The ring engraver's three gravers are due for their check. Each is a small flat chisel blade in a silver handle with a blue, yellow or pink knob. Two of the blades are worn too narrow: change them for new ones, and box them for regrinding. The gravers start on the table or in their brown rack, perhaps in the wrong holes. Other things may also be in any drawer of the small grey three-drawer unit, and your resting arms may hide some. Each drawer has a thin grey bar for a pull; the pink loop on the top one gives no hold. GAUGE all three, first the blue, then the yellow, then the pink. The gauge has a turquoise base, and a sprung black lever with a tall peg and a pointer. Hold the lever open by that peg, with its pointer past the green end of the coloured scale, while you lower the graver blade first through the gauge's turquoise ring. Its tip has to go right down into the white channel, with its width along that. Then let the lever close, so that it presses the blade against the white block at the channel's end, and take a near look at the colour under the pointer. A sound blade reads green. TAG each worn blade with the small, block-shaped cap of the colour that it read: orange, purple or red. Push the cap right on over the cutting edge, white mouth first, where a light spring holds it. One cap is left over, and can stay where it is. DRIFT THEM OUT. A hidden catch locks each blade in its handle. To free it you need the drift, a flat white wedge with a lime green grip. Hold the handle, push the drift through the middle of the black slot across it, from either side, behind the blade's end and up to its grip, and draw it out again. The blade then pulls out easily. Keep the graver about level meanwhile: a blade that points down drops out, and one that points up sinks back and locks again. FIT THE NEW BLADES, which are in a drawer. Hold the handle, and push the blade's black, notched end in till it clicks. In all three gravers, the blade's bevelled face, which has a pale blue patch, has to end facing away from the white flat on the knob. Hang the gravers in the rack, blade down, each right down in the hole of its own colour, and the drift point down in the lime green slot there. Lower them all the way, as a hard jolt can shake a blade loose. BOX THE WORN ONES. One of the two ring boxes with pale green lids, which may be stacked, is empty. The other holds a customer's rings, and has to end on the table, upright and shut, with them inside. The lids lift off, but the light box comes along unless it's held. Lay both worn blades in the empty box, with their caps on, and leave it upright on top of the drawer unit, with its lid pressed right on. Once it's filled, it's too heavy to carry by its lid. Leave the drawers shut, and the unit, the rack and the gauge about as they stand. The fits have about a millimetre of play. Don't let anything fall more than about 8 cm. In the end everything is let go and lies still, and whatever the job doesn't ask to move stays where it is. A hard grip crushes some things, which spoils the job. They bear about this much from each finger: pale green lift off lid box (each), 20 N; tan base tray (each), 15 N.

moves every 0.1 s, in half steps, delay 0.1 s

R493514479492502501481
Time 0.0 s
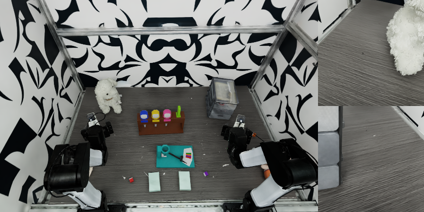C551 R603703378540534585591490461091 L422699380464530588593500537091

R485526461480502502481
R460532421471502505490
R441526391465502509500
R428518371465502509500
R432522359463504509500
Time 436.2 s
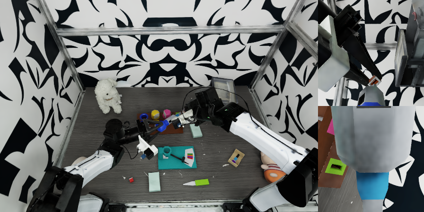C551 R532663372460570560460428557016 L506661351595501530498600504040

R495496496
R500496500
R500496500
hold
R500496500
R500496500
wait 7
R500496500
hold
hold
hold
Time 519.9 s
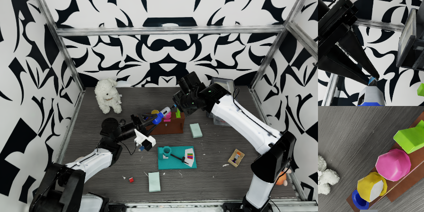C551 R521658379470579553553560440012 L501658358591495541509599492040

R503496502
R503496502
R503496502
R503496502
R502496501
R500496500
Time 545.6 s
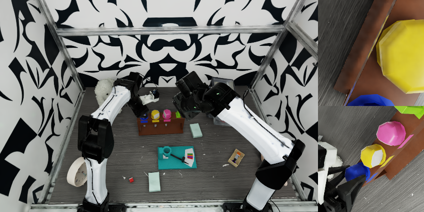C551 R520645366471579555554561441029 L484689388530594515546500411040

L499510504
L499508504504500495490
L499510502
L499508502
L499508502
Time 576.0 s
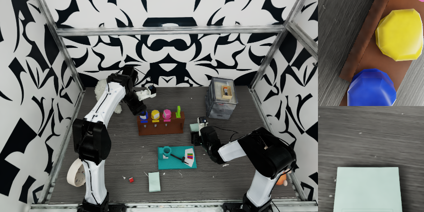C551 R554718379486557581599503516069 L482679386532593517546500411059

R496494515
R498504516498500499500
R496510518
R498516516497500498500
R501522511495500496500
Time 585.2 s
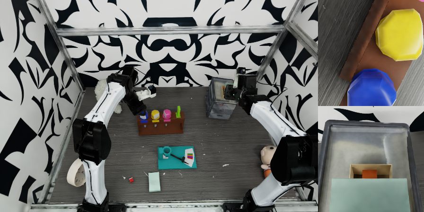C551 R592665409507556582599505489050 L482679386532593517546500411059

R502508530522496527500
R501516528521494529500
R499516527521494529500
R502512524521494529500
R503510522520496526500
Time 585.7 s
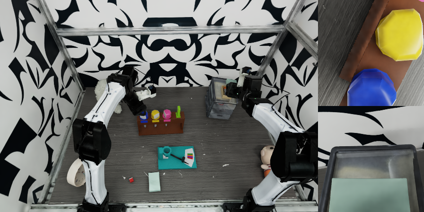C551 R595666415498547588598520492050 L482679386532593517546500411059

R501514516515496519500
R500518510509498515500
R496520502505498509500
R496522499502500507500
R495524496
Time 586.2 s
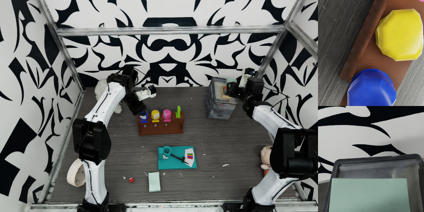C551 R596667418493540591596528495050 L482679386532593517546500411059

R495524496
R496522495
R496522495
R496520495
R496518495
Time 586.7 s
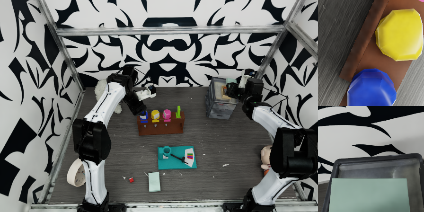C551 R596668418493540592596528495050 L482679386532593517546500411059

R496522495
R497522498
R497518500
R497512500
R497512500
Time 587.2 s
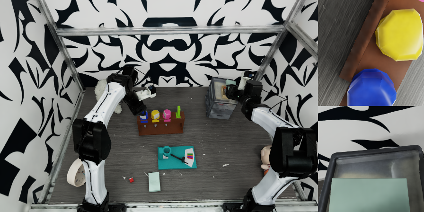C551 R596671417493540591595529494050 L482679386532593517546500411059

R497514500
R497516500
R497516498
R497518498
R497518498
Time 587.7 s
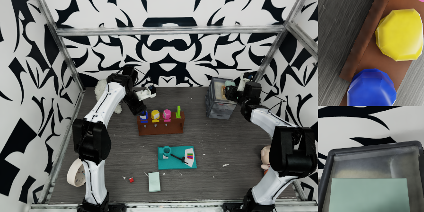C551 R596673417493540591595530494050 L482679386532593517546500411059

R497512500
R497510500
R497504500
hold
R497502498
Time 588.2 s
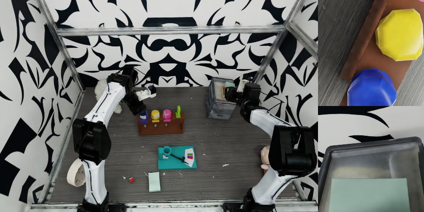C551 R596675417493540591595530494050 L482679386532593517546500411059

R497504498
R497504498
hold
hold
hold
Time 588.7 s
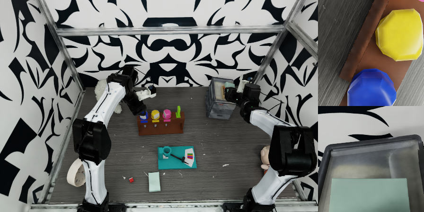C551 R596675417493540591595530494050 L482679386532593517546500411059

hold
R497500500
R494500501
R494500501
R492498501
R490500500
R489500501
R489498501
R489500501
R489498501
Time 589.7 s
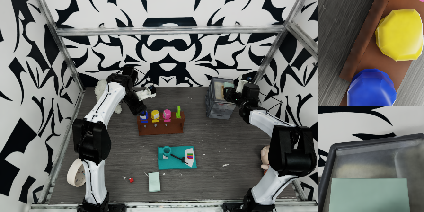C551 R594675417492540591595531495050 L482679386532593517546500411059

R489498501
R492500504
R494500505
R495500506
R497500508
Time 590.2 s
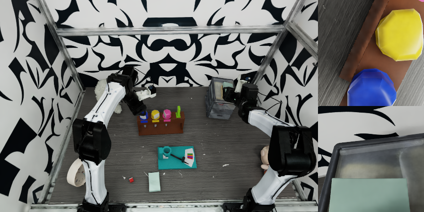C551 R593675417492540591595531495050 L482679386532593517546500411059

R497500508
R498496509
R497494510
R497492510
R499490512
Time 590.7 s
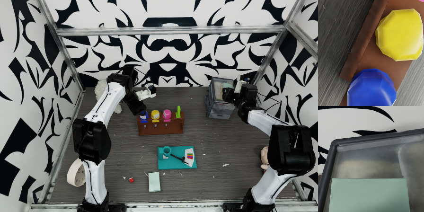C551 R593677417492541591595531494050 L482679386532593517546500411059

R499488512
R499488514
R499488514
R499490514
R499492514500500500500
R499494514496500499500
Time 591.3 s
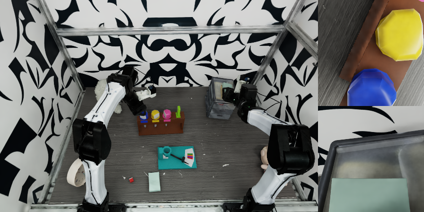C551 R593677418492540591595531494050 L482679386532593517546500411059

R499496512493500499500
R500496510491502498500
R499500507490502497500
R499500507490502497500
R497502508488500499500
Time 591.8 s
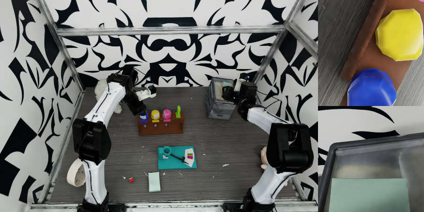C551 R593676419492542590595531494050 L482679386532593517546500411059

R495502506488500499500
R495502506488500499500
R495502504488500499500
R494504505487500497500
R494504505487500497500
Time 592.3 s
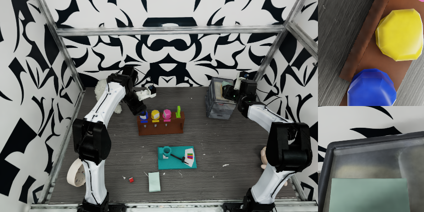C551 R593676420492546588595530492050 L482679386532593517546500411059

R494506505488500496500
R495504504488500496500
R495500504488500496500
R495502504488500496500
R495502504489500494500
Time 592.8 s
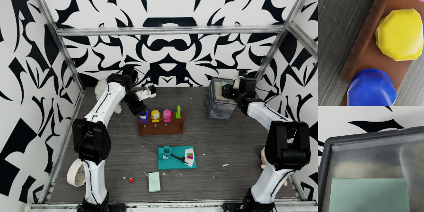C551 R593677421492551586595530491050 L482679386532593517546500411059

R495502504488500493500
R495502504488500493500
R496502505488500493500
R499502504489502491500
R499500504491502485500
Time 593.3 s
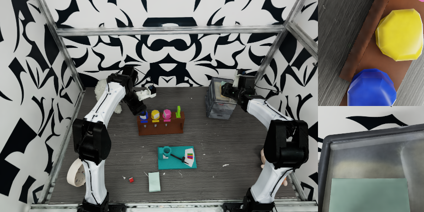C551 R592677422493555583595529489050 L482679386532593517546500411059

R498500503493502479500
R498500503494502478500
R496500502494500475500
R496498502494500475500
R495498504494500475500
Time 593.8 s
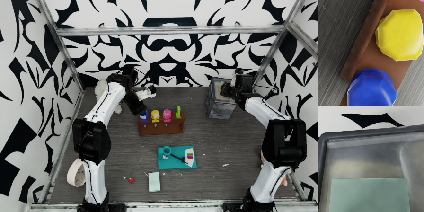C551 R592678422498557582597521488050 L482679386532593517546500411059

R495498504496500476500
R495500504496500479500
R498500503496500479500
R498502503495500481500
R495500504496500482500
